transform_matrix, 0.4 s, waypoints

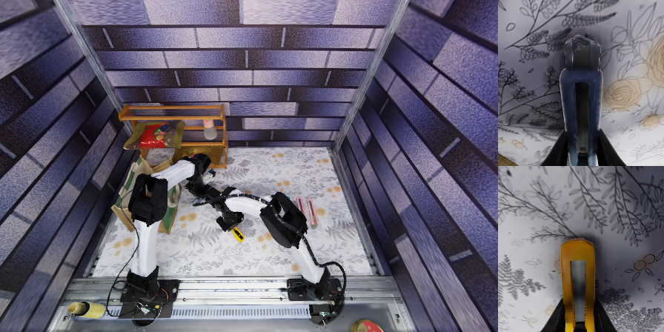R 241 16 13, 0 -1 -100, 65 -76 1, 27. L 399 178 15, 0 4 -100, -54 -84 -4, 27. Camera -136 -59 880, 64 0 -76, -1 -100 0
right matrix: 0.759 0.651 -0.002 0.241 0.651 -0.759 -0.010 0.016 -0.008 0.006 -1.000 0.013; gripper: 0.027
left matrix: 0.843 -0.537 0.005 0.399 -0.537 -0.843 0.040 0.178 -0.017 -0.036 -0.999 0.015; gripper: 0.027

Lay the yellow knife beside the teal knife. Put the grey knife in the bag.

right matrix: 0.759 0.651 -0.022 0.236 0.650 -0.759 -0.030 0.010 -0.036 0.009 -0.999 0.035; gripper: 0.000
left matrix: 0.841 -0.540 -0.030 0.390 -0.538 -0.841 0.056 0.181 -0.055 -0.031 -0.998 0.064; gripper: 0.000
